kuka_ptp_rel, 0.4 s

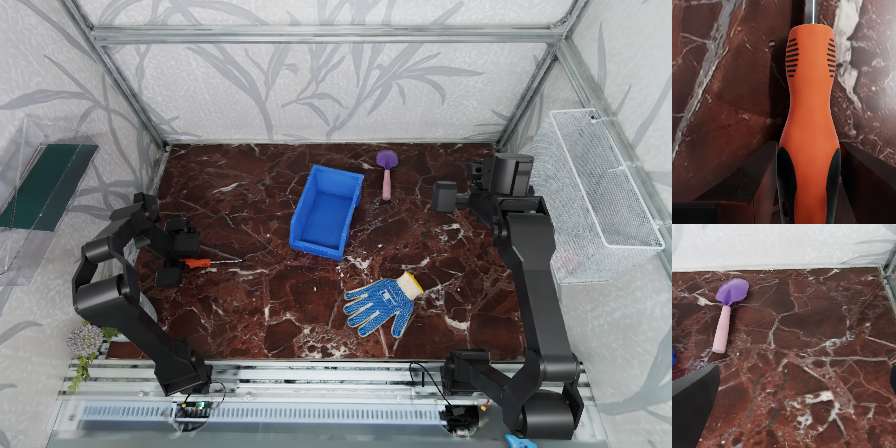R joints -1 69 74 -44 1 1, 350 -312 292, 77 -2 -64, -3 -100 0, 86. L joints 20 106 66 -53 8 105, 297 390 20, 1 -15 -99, -100 -10 1, 26. Camera -82 -36 908, 49 1 -87, 1 -100 -1

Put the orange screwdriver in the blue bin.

L: PTP_REL {A1 -0.82, A2 -2.50, A3 3.42, A4 -5.64, A5 0.06, A6 -0.87}
L: GRIP(0.0)
